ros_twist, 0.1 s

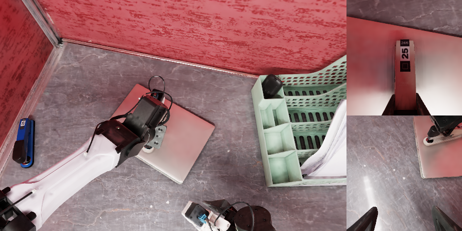R 255 -57 143, 25 65 -72, 93 -37 0, 80. L 478 119 58, 48 -6 -87, -12 -99 0, 25. Camera 242 -4 761, 38 10 -92, 23 -97 -1

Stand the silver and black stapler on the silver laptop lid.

right_twist: {linear: {x: 0.000, y: 0.000, z: 0.000}, angular: {x: 0.00, y: 0.00, z: 0.00}}
right_gripper: {position: 0.080}
left_twist: {linear: {x: 0.000, y: 0.000, z: 0.000}, angular: {x: 0.00, y: 0.00, z: 0.00}}
left_gripper: {position: 0.000}
